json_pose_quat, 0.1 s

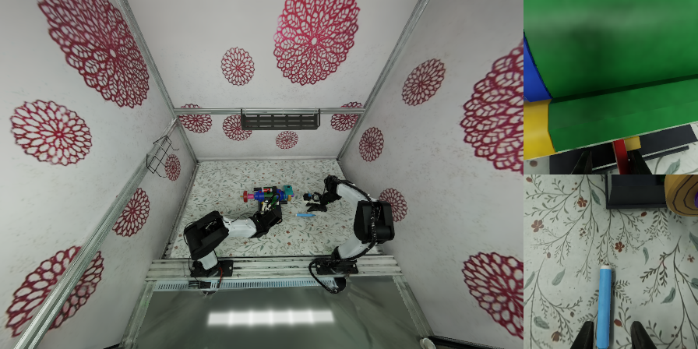R 281 -213 85, 1 58 -81, 100 0 1, 27. L 274 23 60, 77 -17 -61, -18 -98 4, 28. Camera -137 65 878, 65 -1 -76, -2 -100 0
{"right": {"position": [0.281, -0.213, 0.085], "rotation": [0.213, -0.674, -0.673, -0.218], "gripper": 0.027}, "left": {"position": [0.274, 0.023, 0.060], "rotation": [0.057, 0.895, -0.076, 0.437], "gripper": 0.028}}

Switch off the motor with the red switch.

{"right": {"gripper": 0.028}, "left": {"position": [0.269, 0.020, 0.057], "rotation": [0.040, 0.898, -0.078, 0.432]}}
